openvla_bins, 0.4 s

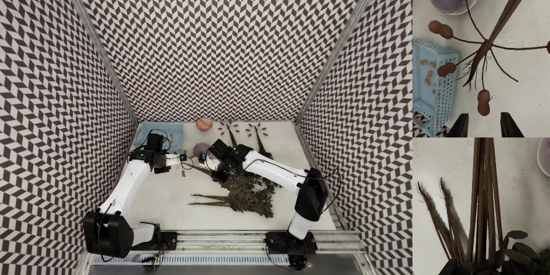R 47 179 805, -30 49 82, 37 -73 58, 51. L -190 124 826, 11 22 97, 16 96 -24, 33. Camera 888, -2 -63 -78

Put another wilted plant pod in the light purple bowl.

128 128 128 128 128 128 127 129 132 141 129 128 128 75
